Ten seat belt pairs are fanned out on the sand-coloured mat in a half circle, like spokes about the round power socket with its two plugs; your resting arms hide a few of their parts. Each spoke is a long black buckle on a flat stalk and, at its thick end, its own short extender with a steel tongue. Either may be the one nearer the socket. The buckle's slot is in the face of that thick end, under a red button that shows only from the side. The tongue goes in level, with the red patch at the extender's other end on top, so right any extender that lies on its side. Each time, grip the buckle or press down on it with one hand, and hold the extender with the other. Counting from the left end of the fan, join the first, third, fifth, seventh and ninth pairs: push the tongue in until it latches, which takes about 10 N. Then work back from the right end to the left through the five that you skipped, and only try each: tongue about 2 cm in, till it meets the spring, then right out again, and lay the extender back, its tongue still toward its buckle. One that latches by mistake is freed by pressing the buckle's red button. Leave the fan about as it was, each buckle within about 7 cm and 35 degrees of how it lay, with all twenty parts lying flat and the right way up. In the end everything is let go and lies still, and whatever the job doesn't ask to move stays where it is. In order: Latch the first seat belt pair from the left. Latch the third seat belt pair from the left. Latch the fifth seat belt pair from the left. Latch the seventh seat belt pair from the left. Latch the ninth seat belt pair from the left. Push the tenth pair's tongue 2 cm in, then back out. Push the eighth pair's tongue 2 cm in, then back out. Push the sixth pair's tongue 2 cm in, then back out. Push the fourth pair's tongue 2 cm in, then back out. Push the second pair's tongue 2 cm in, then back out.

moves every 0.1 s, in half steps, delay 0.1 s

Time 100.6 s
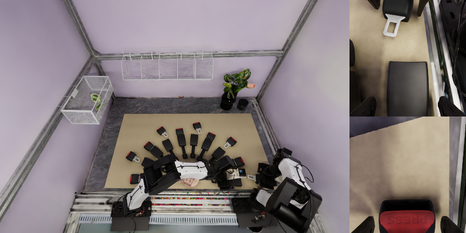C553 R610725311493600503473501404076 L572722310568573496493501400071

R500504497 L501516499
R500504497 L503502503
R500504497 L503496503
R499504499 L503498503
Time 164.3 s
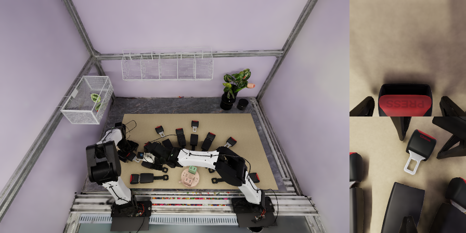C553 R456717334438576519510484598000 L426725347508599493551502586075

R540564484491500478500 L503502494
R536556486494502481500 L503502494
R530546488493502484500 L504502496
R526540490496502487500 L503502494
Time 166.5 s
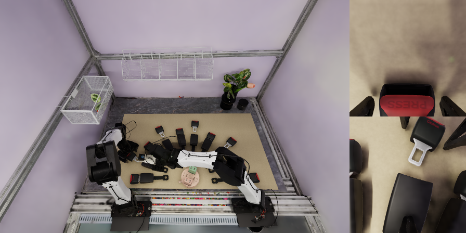C553 R458720334440578518510485598000 L426725346508599492551502586075

R531542490493502484500 L500498500500500500460
R543556485492502477500 L499498499500500500476
R555572479488502470500 L500496497500500500484
R570594473486502461500 L500488500500498500484
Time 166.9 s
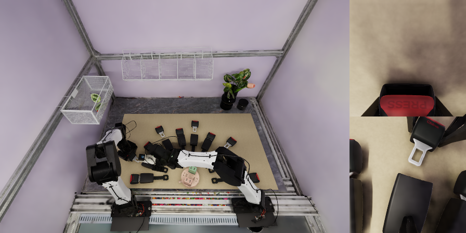C553 R458720334440578518510485598000 L426725346508599492551502586050

R586614466480502453500 L501482501500496500484
R599632460478502447500 L499480499500484500490
R612650456477502440500 L497478500501472501490
R615656453475502438500 L496478498503472500490
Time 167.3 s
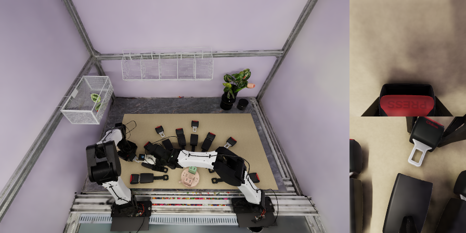C553 R458720334439578518510485598000 L426725346509599492546503588050

R619662452474500437500 L496478498504474502490
R618662450474500437500 L496478498504484502490
R616660452474502437500 L493480501506492503490
R616658455475502438500 L493480504507496502490
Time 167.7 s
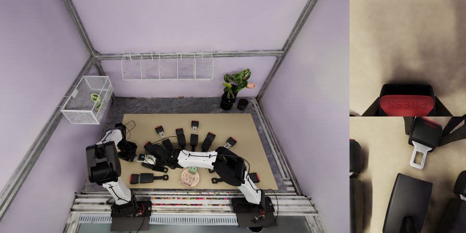C553 R458720334439578518510485598000 L427725345510599491539505592050

R616658455474502437500 L494480505507496502490
R616660455474502437500 L496480504507496502490
R615658453475500438500 L500482503507498502490
R618662453474502437500 L506490500
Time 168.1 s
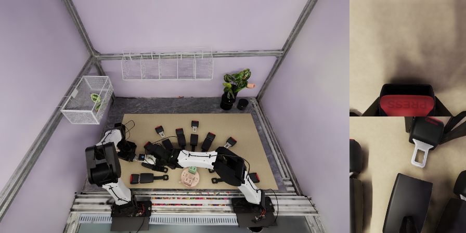C553 R458720334439578518510485598000 L426723345509599493537503593050

R618662453474502437500 L509498497
R616658455474502437500 L510502499
R618660453474502437500 L508502500
R618662453474502437500 L508500503
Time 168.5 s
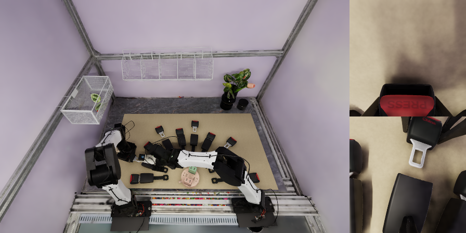C553 R458720334439578518510485598000 L427724343509599492536504593050

R618662453475502435500 L505500506504502502490
R618660453474502437500 L504498510
R618662453474502437500 L502496511
R618662453474500437500 L502496511
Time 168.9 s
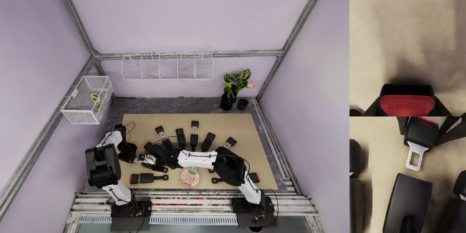C553 R458720334439578518510485598000 L428724343509599492536504593050

R618660453474500437500 L502496511
R618660453474502437500 L501496510
R618660453474502437500 L500496508
R618662453475502435500 L500498506
R618660453475502435500
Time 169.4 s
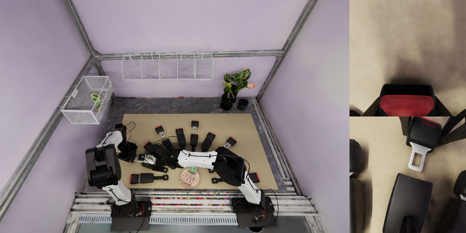C553 R458720334439578518510485598000 L428724344509599493537503593050

R618662453475502435500
R618662453474500437500
R616662452474500437500
R618662453474500437500 L496502504501500504490
R618662453474502437500 L494506505504498507490
R618662453474502437500 L497510503504498510490
R618660453475502435500 L500514497502498511490
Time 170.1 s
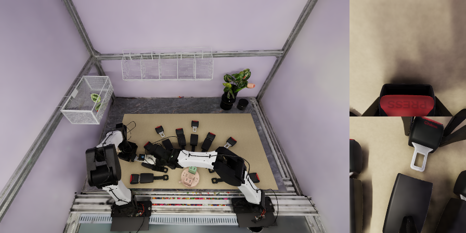C553 R458720334439578518510485598000 L428724345507600496537502593050

R618660453475502435500 L507512490500498508490
R618662453474502437500 L513508488
R618662453474500437500 L516504488
R616662452474500437500 L516502488
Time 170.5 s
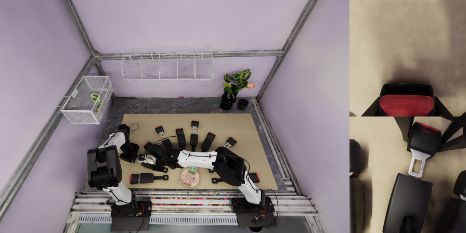C553 R458720334439578518510485598000 L431725344505600496537502593050

R618660453474502437500 L517504486497496500490
R618662453474502437500 L519504485
R618662453475502435500 L525504480493498496490
R618660453475502435500 L531502474492500491490
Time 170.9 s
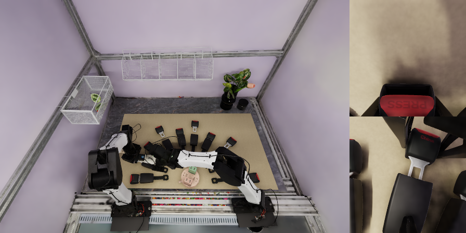C553 R458720334439578518510485598000 L434725343505600496537502593050

R618662453474502437500 L535500467488500484490
R616662452474500437500 L540500460484500480490
R616662452474500437500 L544500456481500477490
R618662453474502437500 L550500451478502474490
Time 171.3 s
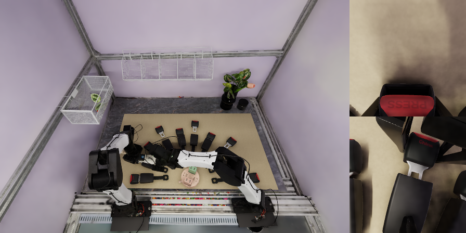C553 R458720334439578518510485598000 L435725342505600495537503593050

R618662453474502437500 L550500451480502475490
R618662453474502437500 L546500452481502477490
R618662453474502437500 L541500456481502477490
R618662453474502437500 L538500456482502478490
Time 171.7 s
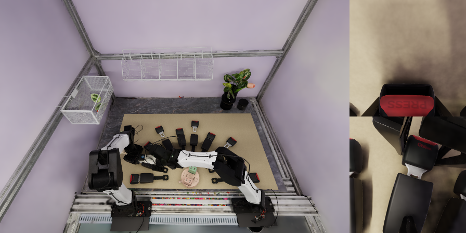C553 R458720333440578518510485598000 L436725341507600494537503593050

R618662453474502437500 L537500457481502480490
R616660455474502437500 L537500457481500480490
R616660455474502437500 L537500457482500481490
R616662455475502435500 L537500457482500481490
R618662453475502435500 L537500457481502480490
R616662455474502437500 L537500457482502481490
R616662452474500437500 L521500472488502487490
R616662452474500437500 L503502486493504496490
R618662453474502437500 L473504506501504504490
R618662453474502437500 L444504525507504513490
R616662455475502435500 L430504530507504510490
R616662455474502437500 L424504533503504506490
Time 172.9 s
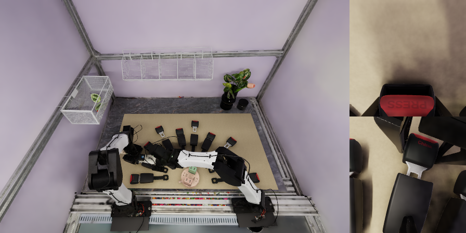C553 R458720333439578518510485598000 L433725342507600496538501593050

R618662453474502437500 L425504531497504503490
R616662452474500437500 L433506527494504500490
R615660453474502437500 L454508513492504497490
R612658456475502438500 L473508500492502494490
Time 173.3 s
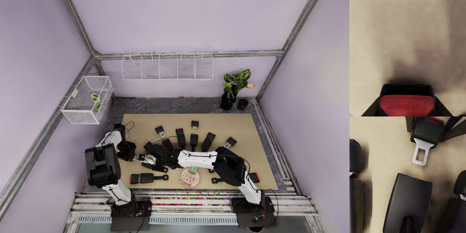C553 R458720334439578518510485598000 L423725347507600496537501593050

R586624466480502453500 L486508497493502496490
R560590477486502467500 L487508501
R524530491495500488500 L487508507497500500526
R488470505504500507500 L486508508499500501526
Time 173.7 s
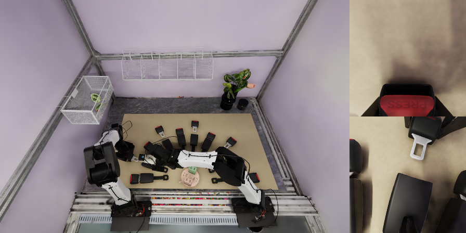C553 R458720334439577518510485598000 L423725345510599494538502593056

R493442504505500512500 L486506508500500503519
R497416503507500513500 L486504505
R497392503508500517500 L486476505510500507500
R496368504511500523500 L487446507521500511500
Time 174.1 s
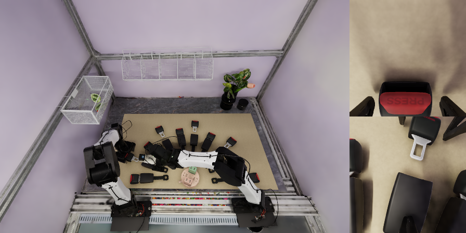C553 R458718333439577518510485598000 L423724346510599494538502593075

R494380505509502522500 L487418507531500512500
R494410505508502517500 L489406502536500513500
R496442504505502512500 L492440497524500511500
R497458503504500507500 L493478493510500505500
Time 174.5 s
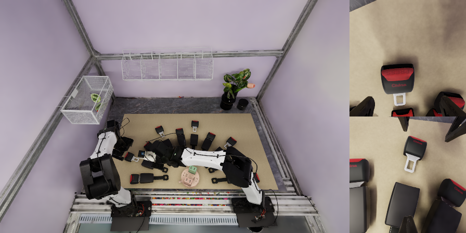C553 R458708334434573520511483598000 L422709348504599515538485591075

R497458503504500507500 L493506493
R498458504504500507500 L493514493
R497456506504502510500 L493514496
R496456504504502510500 L492512497
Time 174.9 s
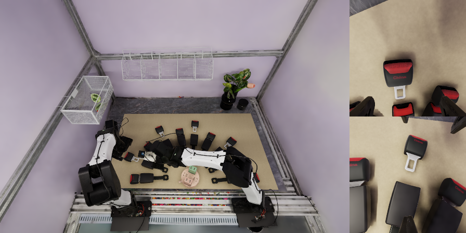C553 R458708333435573520511483598000 L422708347504599514538485591075

R496460504503502509500 L492512497
R496474504503500506500 L492510500
R496490504 L494508503
R496498504 L496506504
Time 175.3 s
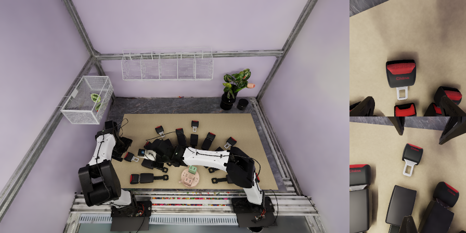C553 R458703333432571521511482598000 L422709346504599514538486591075

R497498503 L498504504
R496498504
R497498503
R496498504
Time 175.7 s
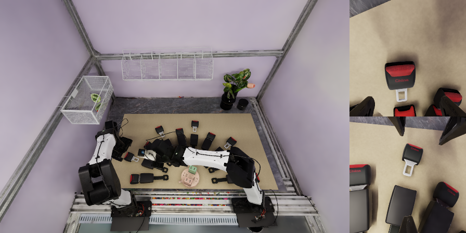C553 R458703333432571521511482598000 L422710347504599514538486591075

R497498503
hold
R500504503
R499504501
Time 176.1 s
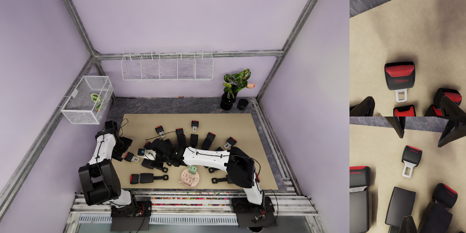C553 R457702334432570521511482598000 L422710347503599514538486591075

R500504500
R500504500
R500504500
R500506500
R500506500
R500506500
R500504500
R500504500
R500504500
R500504500500500500540
R500504500500500500540
R500504500500500500540
R501506499499500499537
R501506499499500499530
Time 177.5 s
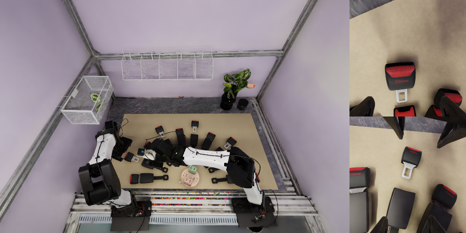C553 R457702334431570521512482598070 L422710347503599514538486591075

R501506499499500499512
R501506499
R501506499
R501506499
R501504499
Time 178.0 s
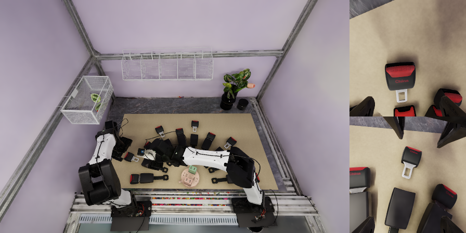C553 R457702334431570521511482598076 L422710347503599514538486591075

hold
hold
hold
hold
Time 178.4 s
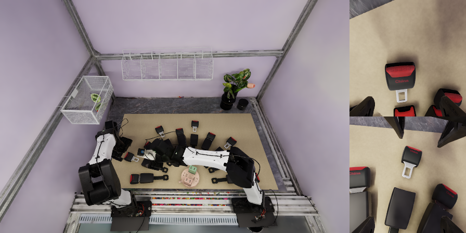C553 R457702334432570521511482598076 L422710347503599514538486591075

hold
hold
hold
hold
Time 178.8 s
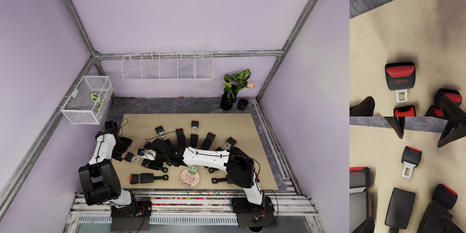C553 R457702334432570521511482598076 L422710347503599514538486591075

hold
hold
hold
hold
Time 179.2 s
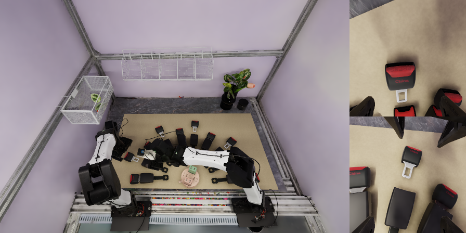C553 R457702334432570521511482598076 L422710347503599514538486591075

done
